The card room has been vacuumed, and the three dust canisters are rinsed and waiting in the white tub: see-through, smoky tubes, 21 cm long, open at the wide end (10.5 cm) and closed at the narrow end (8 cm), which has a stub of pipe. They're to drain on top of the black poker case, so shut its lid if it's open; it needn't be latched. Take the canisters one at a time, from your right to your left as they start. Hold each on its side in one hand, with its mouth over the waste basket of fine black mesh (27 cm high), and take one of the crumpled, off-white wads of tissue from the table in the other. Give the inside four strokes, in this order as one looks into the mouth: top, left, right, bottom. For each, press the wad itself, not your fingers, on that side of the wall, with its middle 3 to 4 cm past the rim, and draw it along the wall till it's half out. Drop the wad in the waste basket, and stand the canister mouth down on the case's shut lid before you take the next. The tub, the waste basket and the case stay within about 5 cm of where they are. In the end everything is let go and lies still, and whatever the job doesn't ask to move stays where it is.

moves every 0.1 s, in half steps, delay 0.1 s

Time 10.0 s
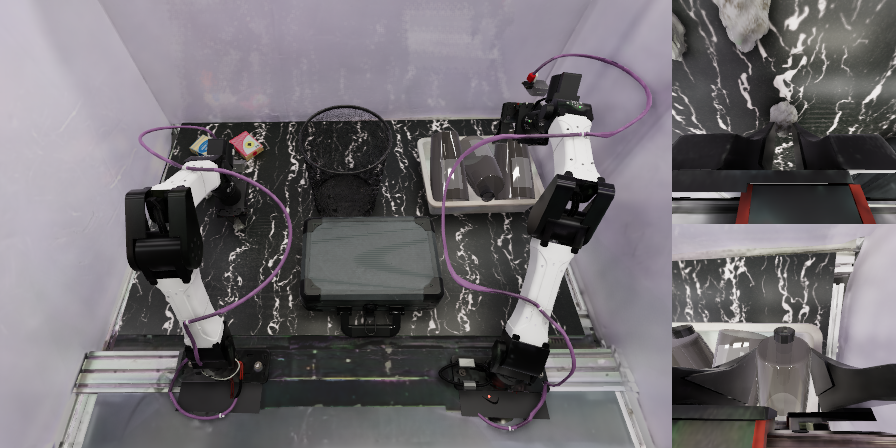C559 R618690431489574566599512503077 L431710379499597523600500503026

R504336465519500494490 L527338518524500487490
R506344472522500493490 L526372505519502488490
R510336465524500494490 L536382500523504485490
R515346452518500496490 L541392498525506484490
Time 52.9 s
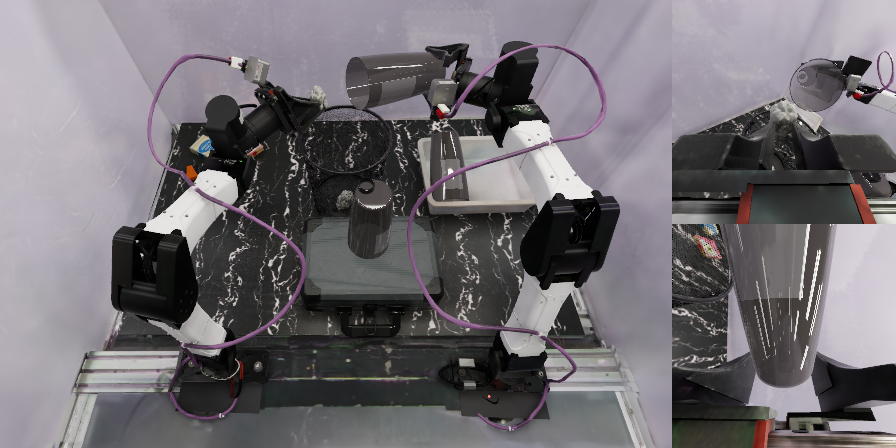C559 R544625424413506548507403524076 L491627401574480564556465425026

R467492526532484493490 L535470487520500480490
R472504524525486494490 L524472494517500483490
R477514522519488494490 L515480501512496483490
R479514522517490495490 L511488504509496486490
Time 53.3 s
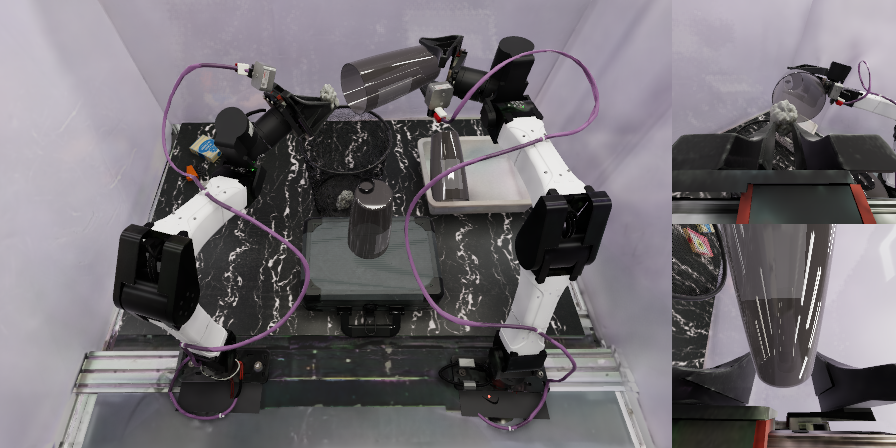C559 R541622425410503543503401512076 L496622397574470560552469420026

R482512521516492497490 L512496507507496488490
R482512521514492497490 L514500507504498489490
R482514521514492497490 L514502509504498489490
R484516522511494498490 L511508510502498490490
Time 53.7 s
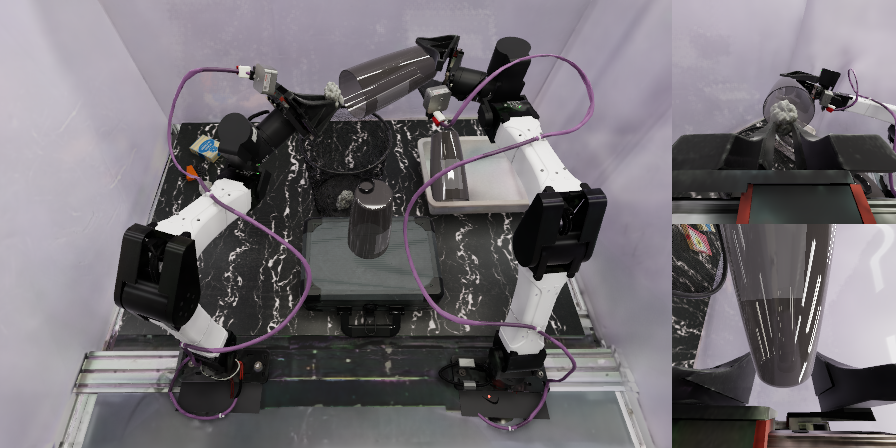C559 R539622425408502540500400506076 L499620395573464558550471418026

R486518520507496498490 L507512515498496493490
R488516521 L502514518496496494490
R491516520 L499514519496496494490
R492518521 L499514519496496494490
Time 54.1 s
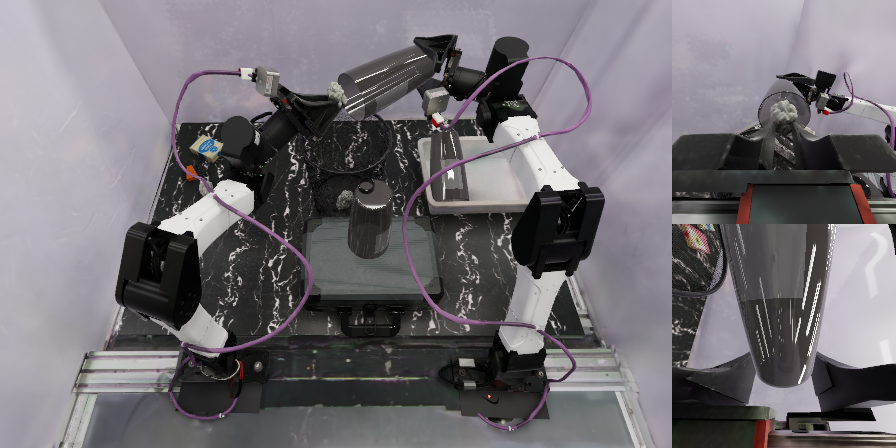C559 R539622425408502539499400503076 L499620394573462557550472418026

R492520521 L499514519496496494490
R493520519 L500516517495498496490
R495514513 L500510511
R497500503
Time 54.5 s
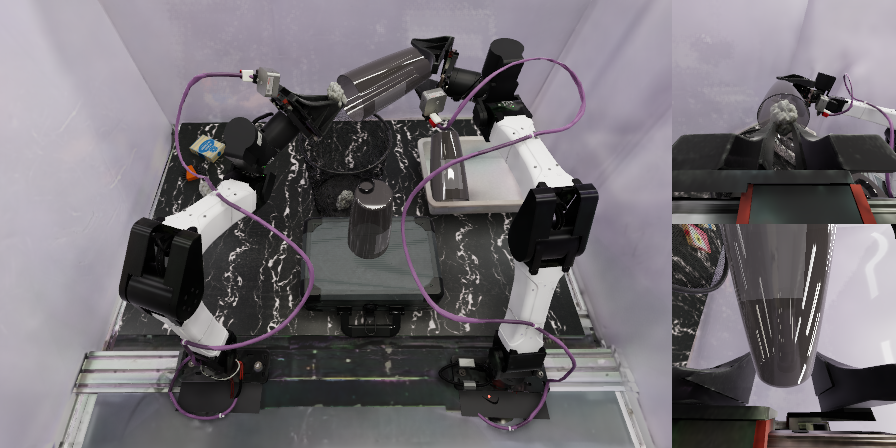C559 R538626428408502539499400504076 L500622397572462559550469419026

R499488497 L500494500
R501486496 L499494497
R501490496
R501492498
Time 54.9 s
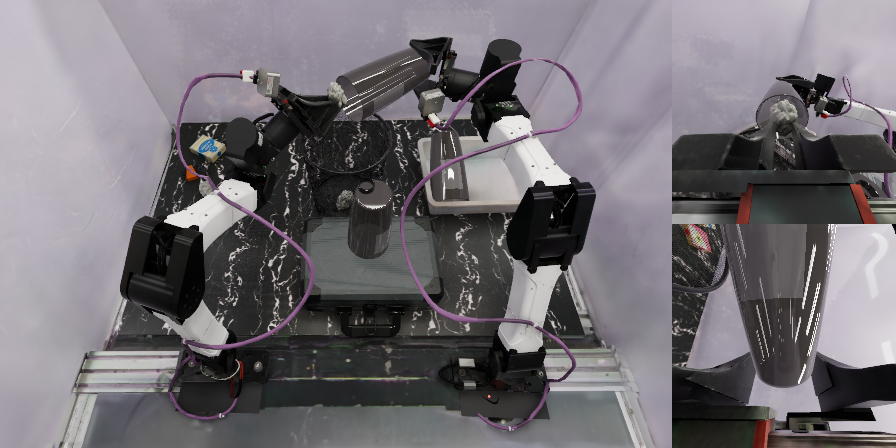C559 R538625428408502539499400503076 L499622397571462559550469419026

R501494498
R501494496
R501496498
hold
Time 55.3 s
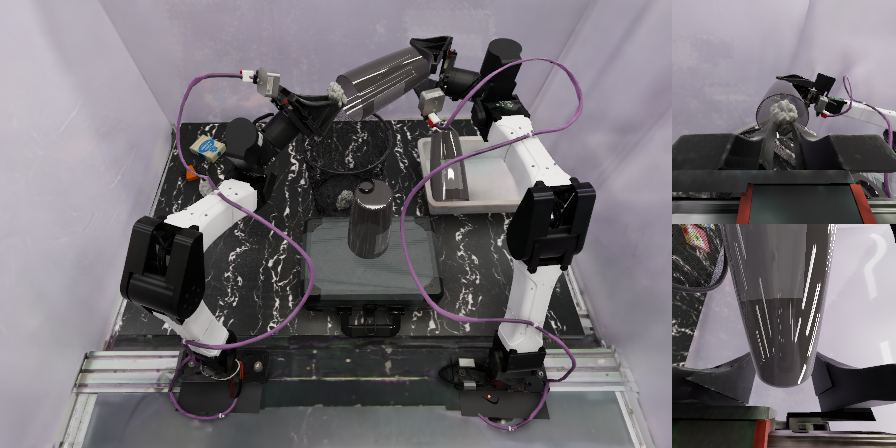C559 R538625428408501539499400502076 L499622397571462559550469419026

hold
L519492511506500496490
L540488525510500489490
L556488533512500483490
L563490538513500481490
L556488533514498480490
L548476532516498478490
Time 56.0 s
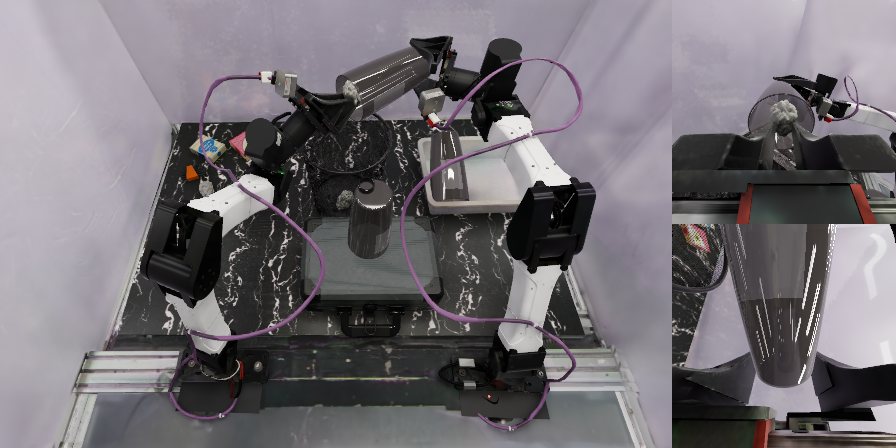C559 R538625428408501539499400502076 L510625402570456556547469417026

L524442517518496481490
L502414505516496487490
L489420496512496490490
L487434495509498493490
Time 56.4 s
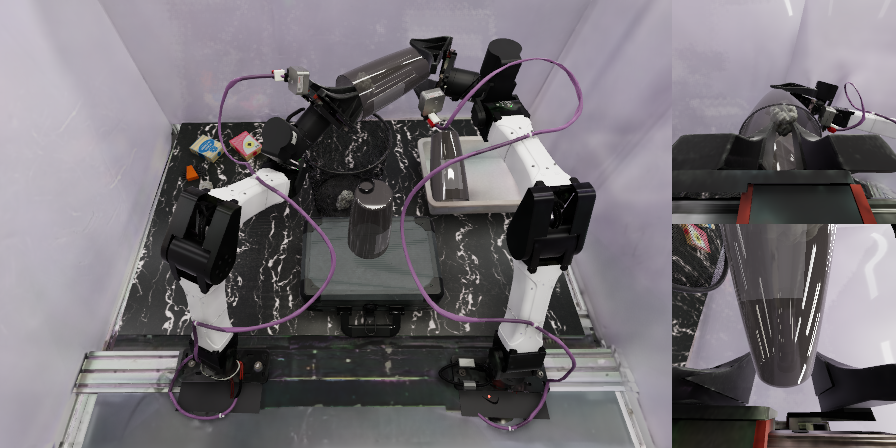C559 R538625428408501539500400503076 L514620405567449554545471416026

L481464482505500498490
L475480470504504499490
L468480461
L458478457
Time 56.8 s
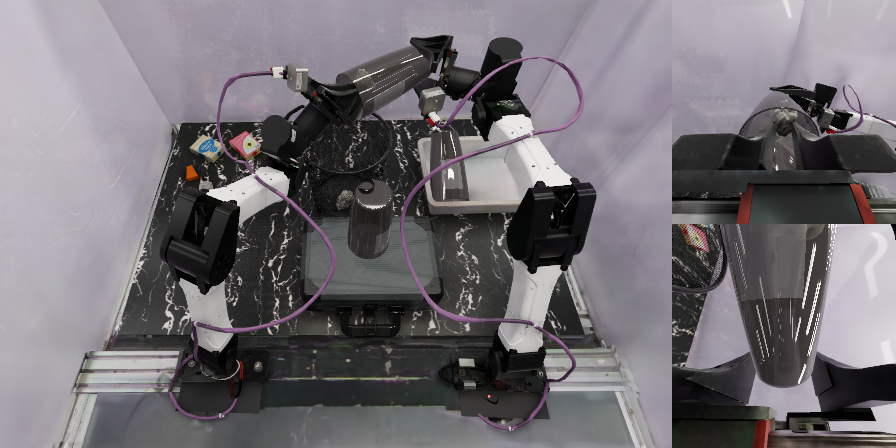C559 R538624428408501539500400503076 L513621403568450554544470416026

L452472461505502498490
L452472461507500498490
L462488469491498490490
L472504477476494485490
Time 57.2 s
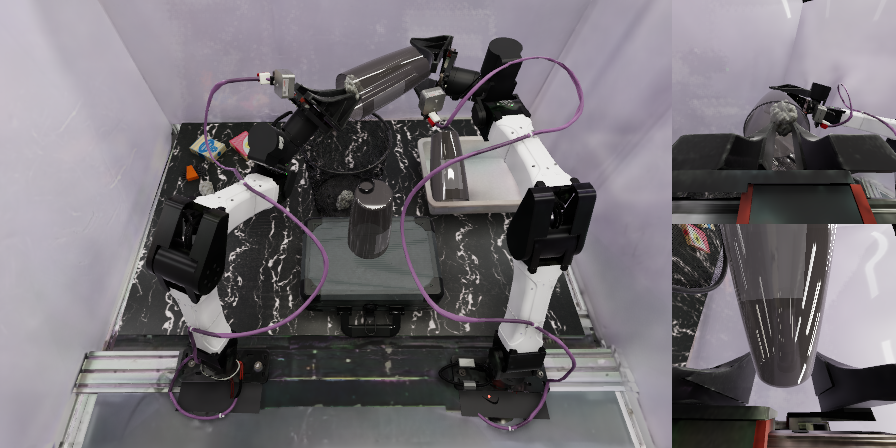C559 R538624428408501539500400503076 L507620399567450554544469416026

L483510489463492480490
L485508501454488479490
L492496505452486480490
L494490504451488482490
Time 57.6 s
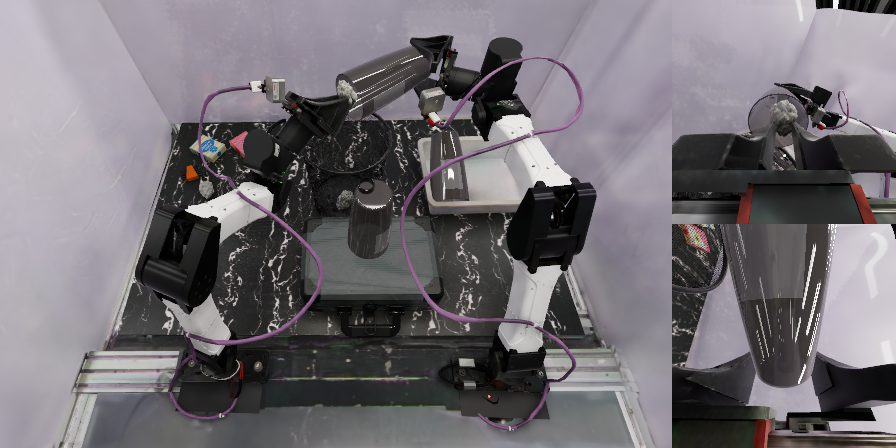C559 R538624428408501539500400503076 L505622398561454565544452424026

L494490506451488482490
L493490508450488484490
R500504500 L492494510449488483490
R500504500 L495492509449488483490
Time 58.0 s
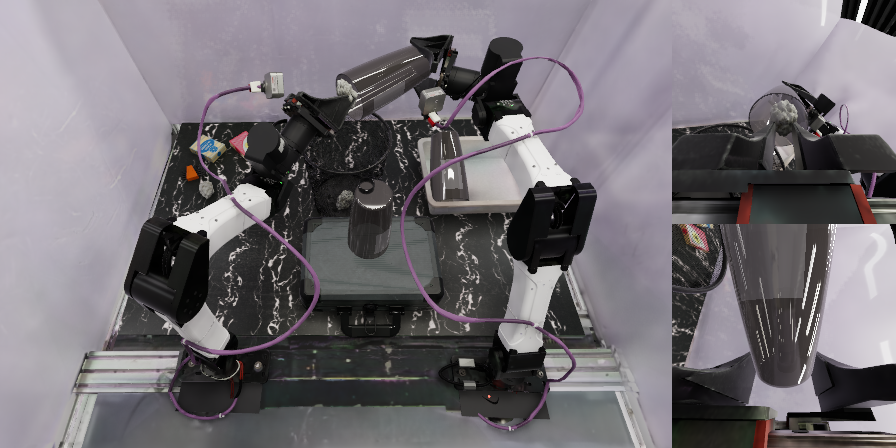C559 R538624428408501539500400502076 L504622399554467577543433440026

R500504500 L494492504449488483490
R500504500 L493494502449488483490
L493502502450488486490
L494508500455490488490
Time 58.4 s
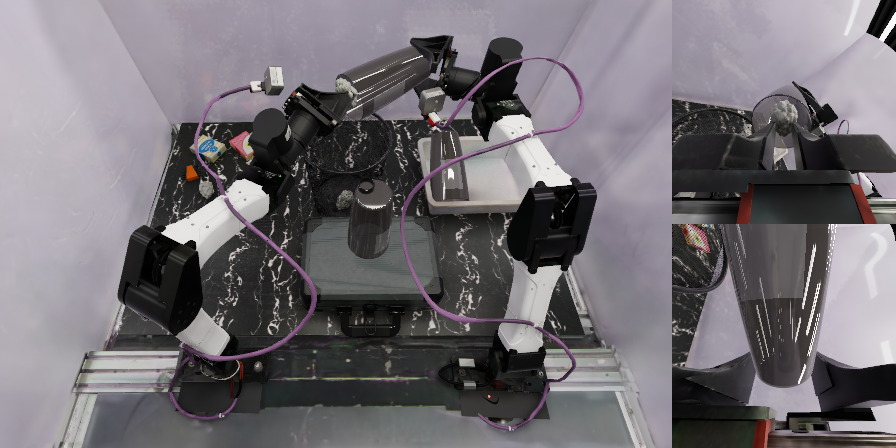C559 R538624428408502539500400503076 L504623401548483586541417461026

L494512500461492490490
L494512498465492491490
L495506496467492492490
L496500494469494491490
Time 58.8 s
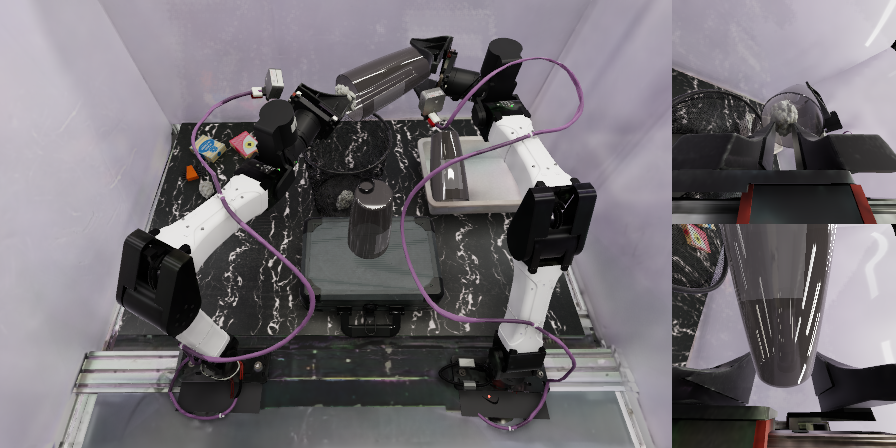C559 R538625428408502539500400503076 L504628402544498590539410480026

L498496495475494493490
L496494494483496494490
L498490493491498497490
L498486493
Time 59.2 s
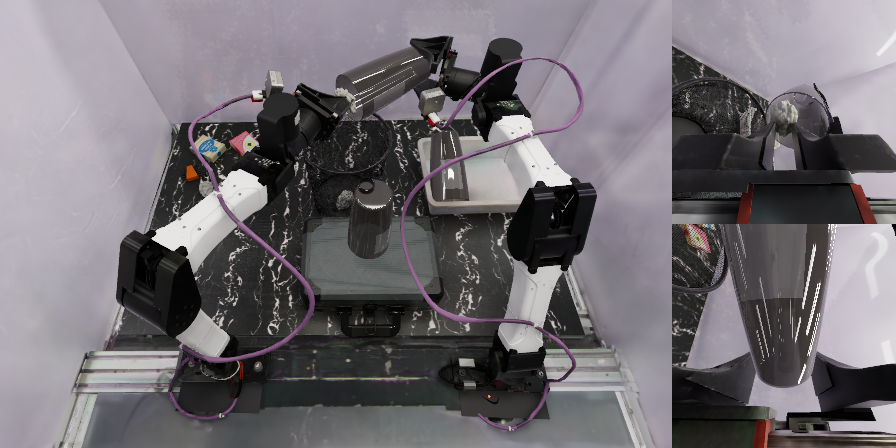C559 R538625428408502539500400503076 L503629402542507590537408490026

L500480494
L500474494
L500474494
L500478494
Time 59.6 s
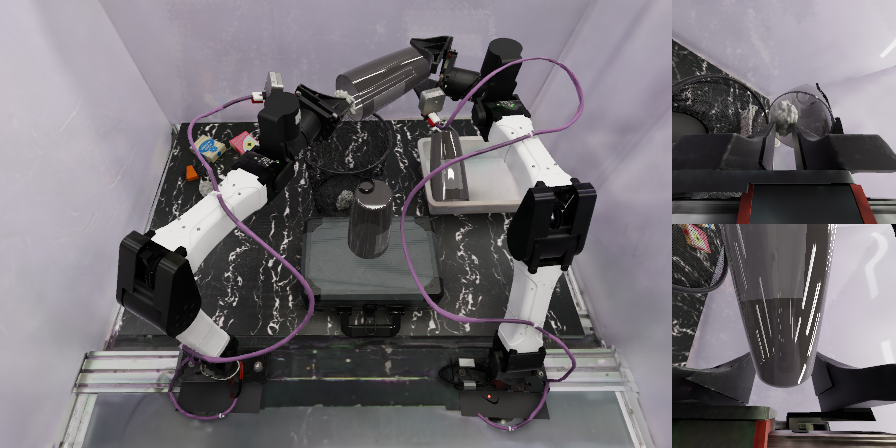C559 R538624428408502539500400503076 L504629401542508590537407491026

L499486496
L498490495
L499492497
L499494497
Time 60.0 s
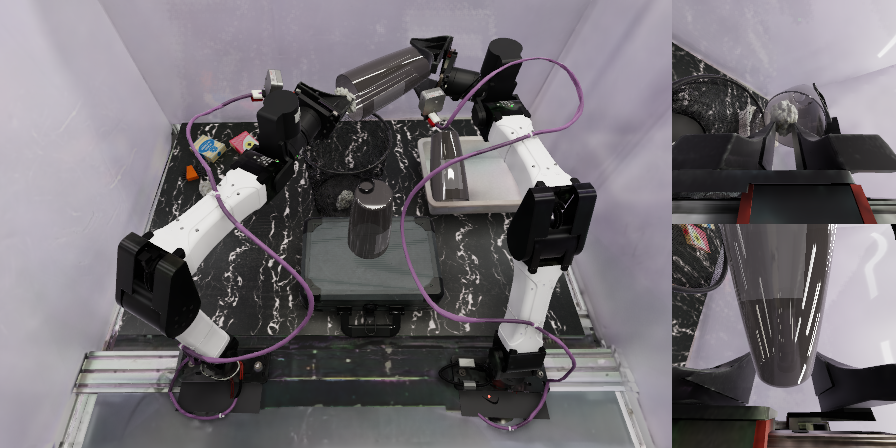C559 R538624428408501539500400503076 L504627401542507590536407491026

hold
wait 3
L516502514505502493490
L532502529509504488490
L543500541514504480490
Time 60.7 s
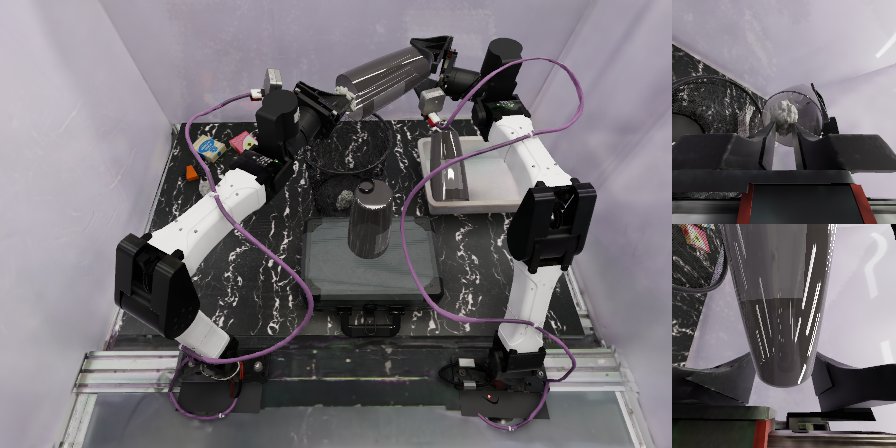C559 R538624428408501539500400503076 L504626401542505591534407489026

L551506553516504474490
L531514556514506473490
L510506555516508474490
L496494539514506480490
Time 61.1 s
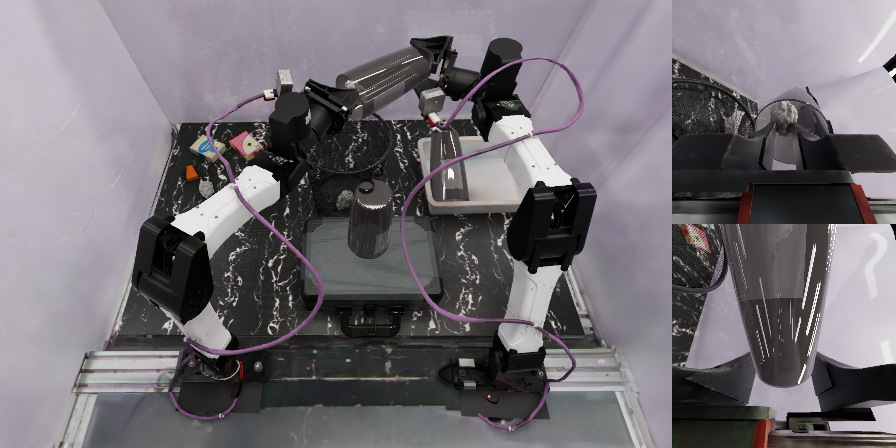C559 R538624428408501539500400503076 L510628407544496590525404484026

L495490526512506485490
L478486507507504498490
L466486494503502510490
L455492490498500516490
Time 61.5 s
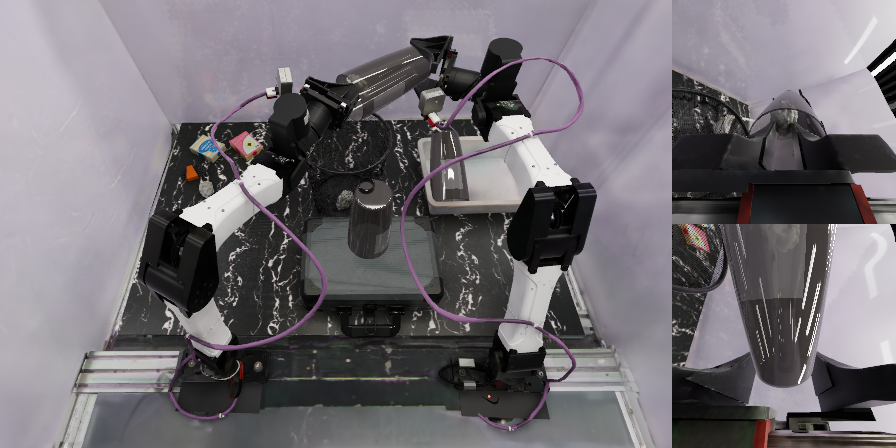C559 R538624428408501539500400503076 L510625408547490588520404479026

L446494485494498521490
L442498483492498521490
L443506488490496522490
L461514479491510520490
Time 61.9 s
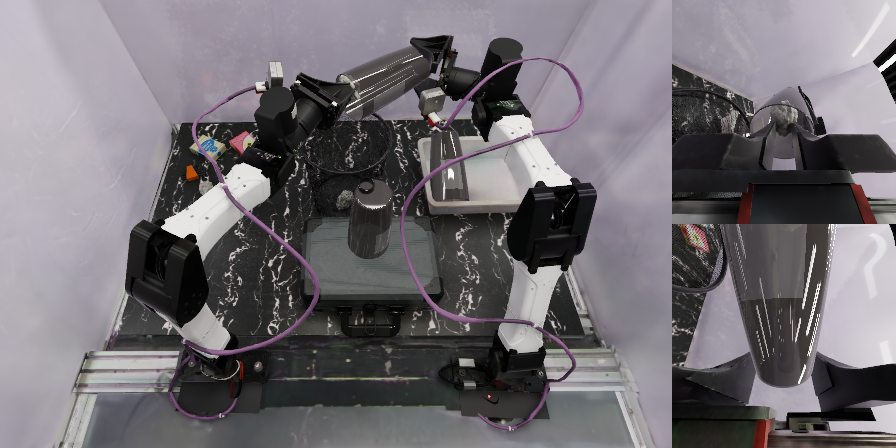C559 R537624428408501539500400502076 L505622404549496587526405481026

L479520471492522516490
L500524477490536509490
L519528483489544502490
L534530489491552497490
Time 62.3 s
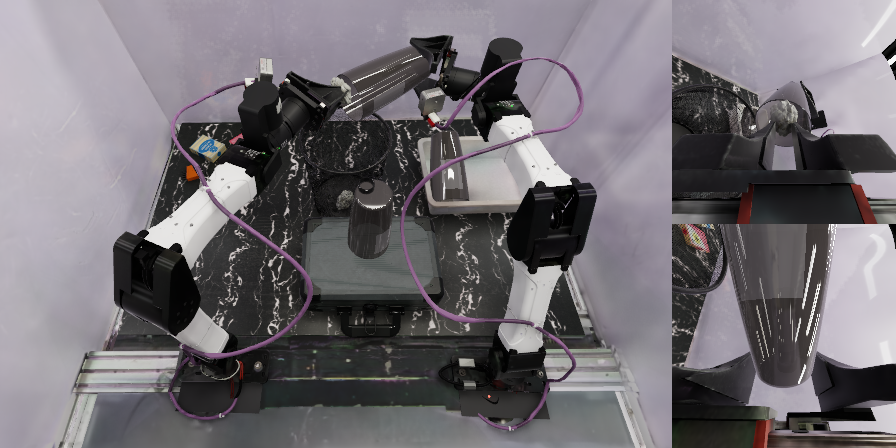C559 R537624428408501538500400502076 L502622401557501582528406481026

R502504501 L538530495494554494490
L539538497495556492490
L537534497498556489490
L536518494505556485490
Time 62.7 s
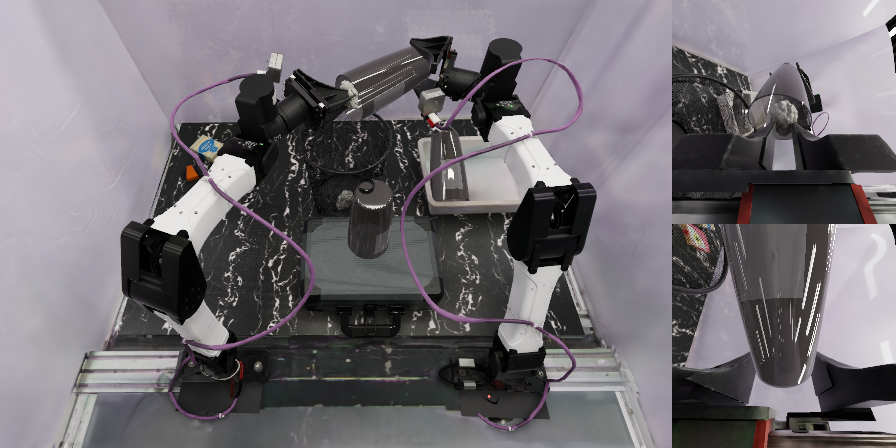C559 R537625428408501538500400503076 L507625400575500566520404478026

L533506491511556483490
L540504502514538480490
L546506513514520480490
L541500498510508489490
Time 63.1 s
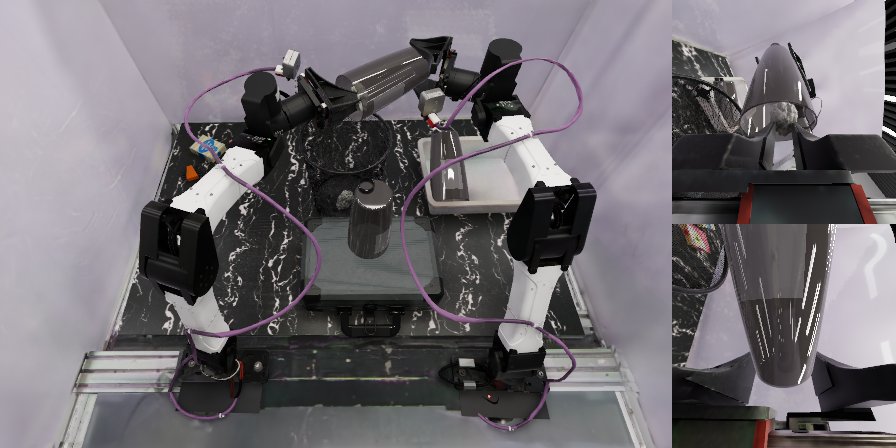C559 R537625428408501538500400503076 L512624400585490551507404471026

L534490478508504501490
L522488476507502505490
L507490486505500504490
R503500503 L491494478500504511490
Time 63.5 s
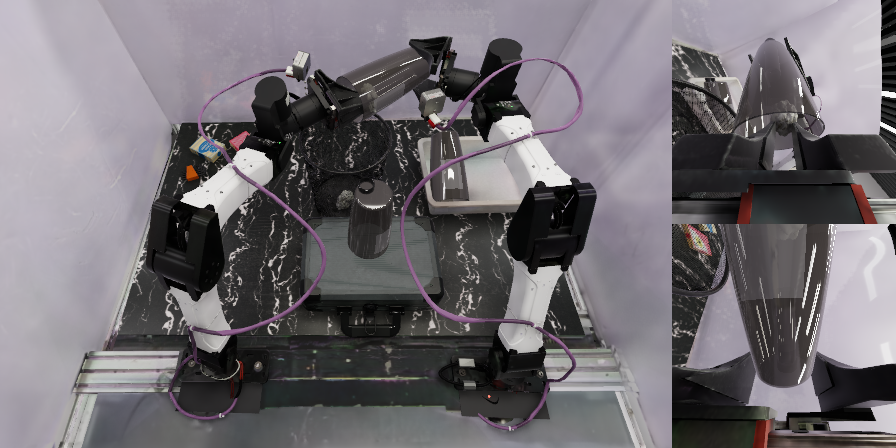C559 R537624427407501537500400502076 L516624399586489550506405469026

R502502505 L483498466496508516490
R502504505 L473500458492508521490
R504502508 L468500454492508521490
R504502508 L469502450491510520490
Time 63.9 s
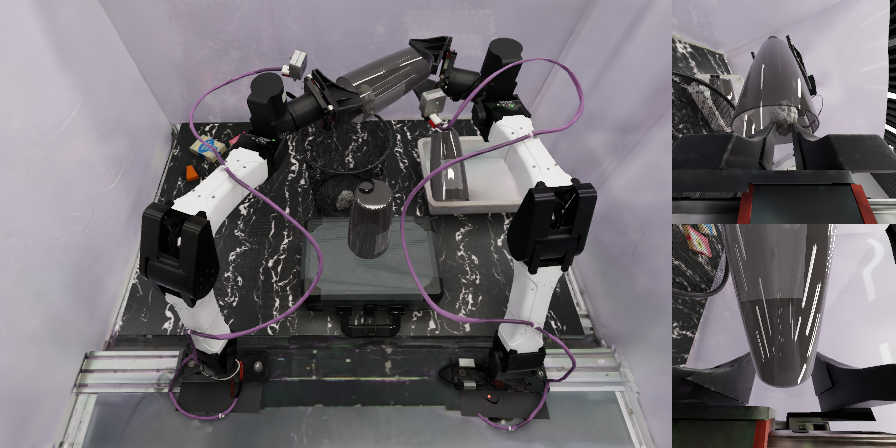C559 R537624427407501536500400502076 L513623396586496552512405472026

R502502507 L469508450491512520490
R502502507 L470520478508510520490
R504502508 L468528507525510520490
R502502505 L479524522540504523490
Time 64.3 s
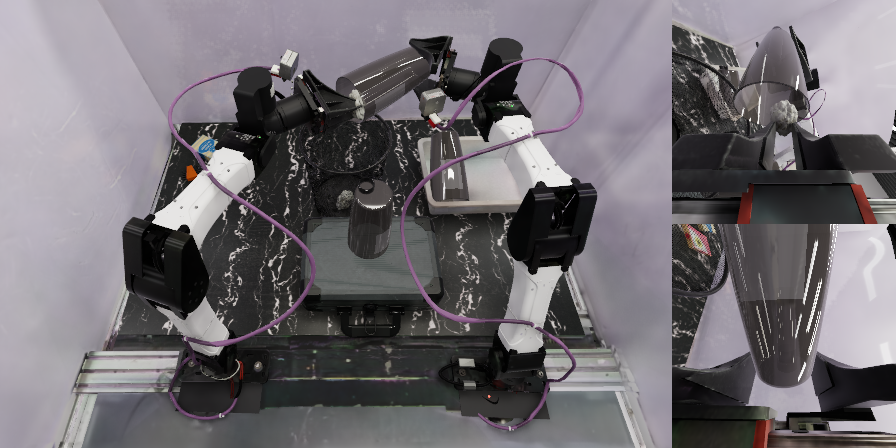C559 R537624427408501538500400502076 L509623392586502550519406472026

L488524532548498526490
R497502497 L498526533551494529490
R495500496 L504530536550494531490
R495502496 L503534537550492533490
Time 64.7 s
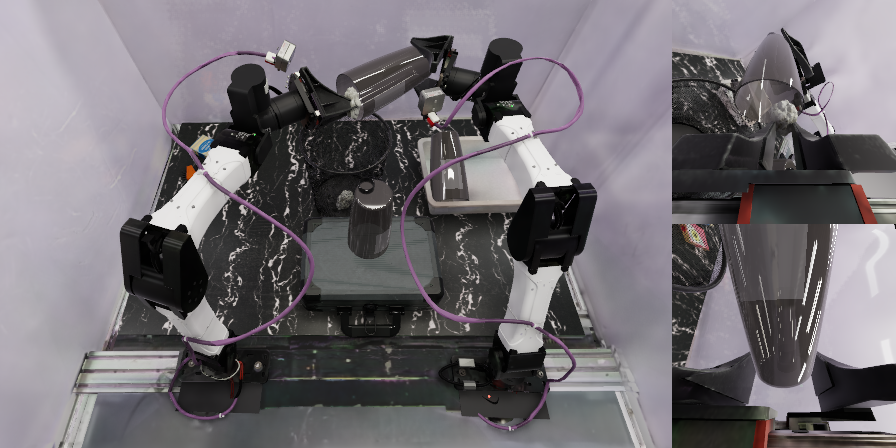C559 R538624428408501540500400503076 L507623394586501552529417452026

R495500496 L508534537550492533490
R497500497 L510536536549492535490
L510538536548490537490
L510536538548490539490
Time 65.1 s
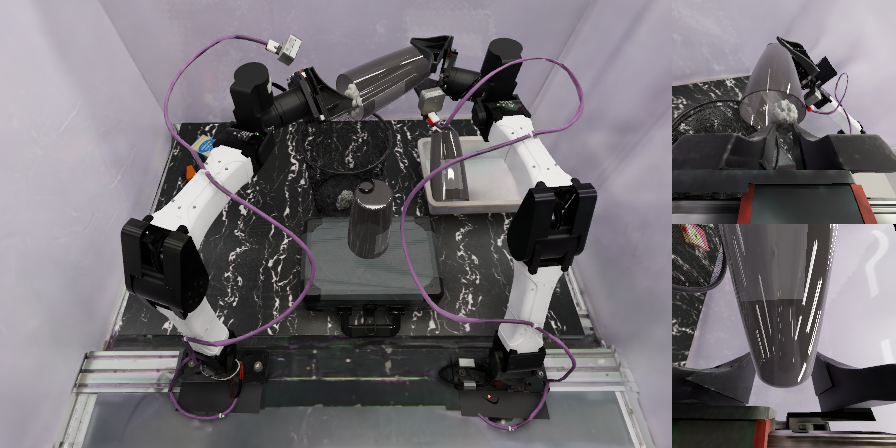C559 R538624428408502539500400503076 L508623396584500554541436435026

L508538537545488540490
L507540539544488542490
L505544538542488543490
L518548543528490527490
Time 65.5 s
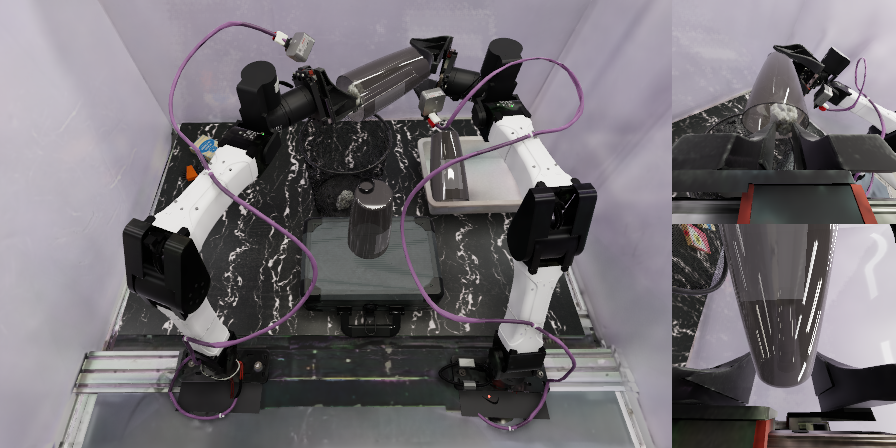C559 R537624428408501538500400503076 L509623398582499558553460425026

L532552546517492512490
L530570541504496512490
R499504502 L522582534498496516490
R499504502 L508566524498498516490
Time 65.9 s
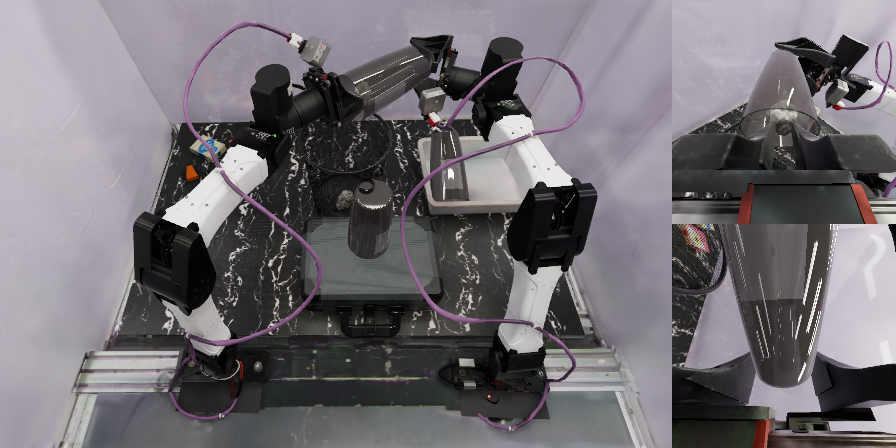C559 R537624428408501538500400502076 L513628402580501560557469424026

R501504503 L502550518498498512490
R501504503 L489534500495502513490
R501506503 L478524484493506514490
R499504502 L468524476490506516490
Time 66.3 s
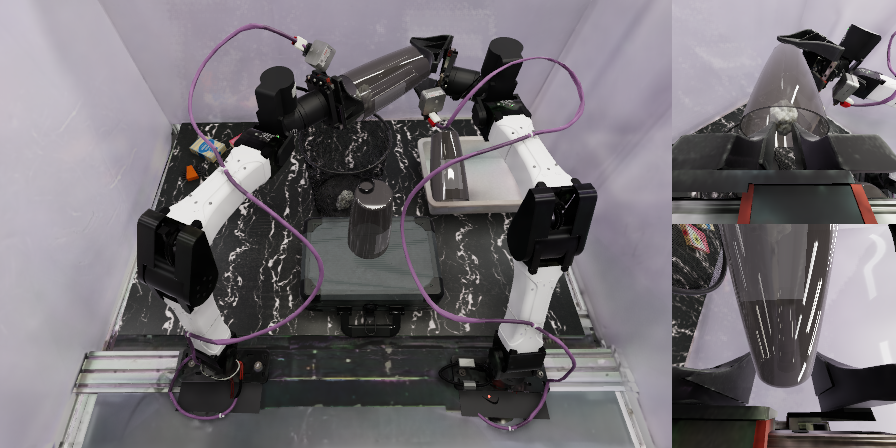C559 R537624428408501538500400502076 L513630402580503560558472424026

L463522467489506517490
L459522468488506517490
L457526472488504517490
L458514480488502509490
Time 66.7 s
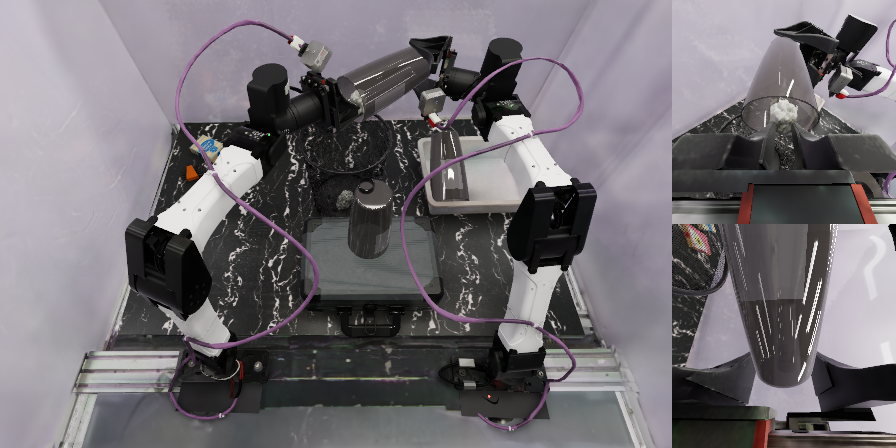C559 R537624427407501538499400503076 L508628397580509559559473424026

L460500487491500501490
L460496487491500501490
L462500486493500502490
L468506484490500503490
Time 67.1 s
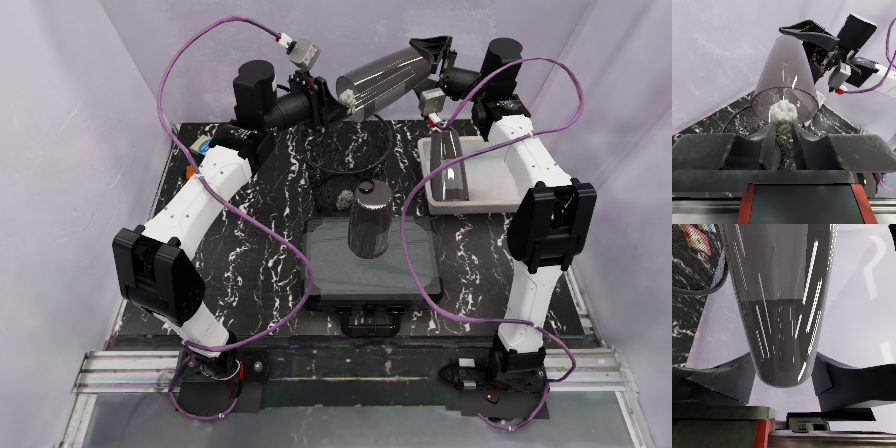C559 R537624428407501538499400503076 L503627396579511560561473425026

L474508484492502504490
L475514487492502504490
L476516489492502505490
L476518491492502505490
